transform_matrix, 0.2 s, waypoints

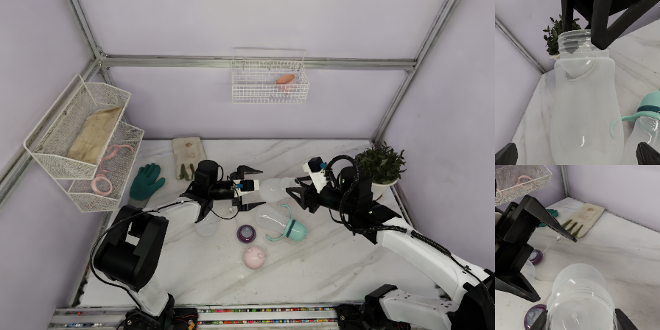R 310 -83 237, 59 73 -34, 75 -65 -10, 48. L 333 17 197, 20 -96 -19, -86 -8 -51, 90. Camera -143 82 870, 65 -3 -76, -2 -100 2
right matrix: 0.301 0.750 0.589 0.310 0.196 -0.653 0.731 -0.083 0.933 -0.104 -0.344 0.237; gripper: 0.048
left matrix: -0.476 -0.856 0.200 0.333 -0.263 -0.078 -0.962 0.017 0.839 -0.511 -0.188 0.197; gripper: 0.090

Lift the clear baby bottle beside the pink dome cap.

right matrix: 0.261 0.765 0.589 0.310 0.173 -0.637 0.751 -0.080 0.950 -0.094 -0.299 0.247; gripper: 0.043
